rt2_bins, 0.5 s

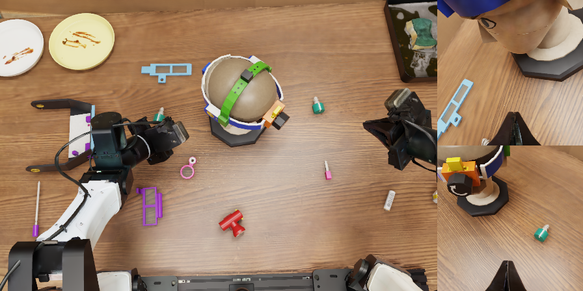R 295 -251 218, 57 59 -57, 71 -70 -1, 0. L 357 148 112, 64 -60 -49, -77 -43 -48, 0. Camera 36 34 888, 33 1 -94, -3 -100 -3

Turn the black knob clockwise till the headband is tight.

0 128 128 128 128 128 128 255 131 113 138 140 83 92 255
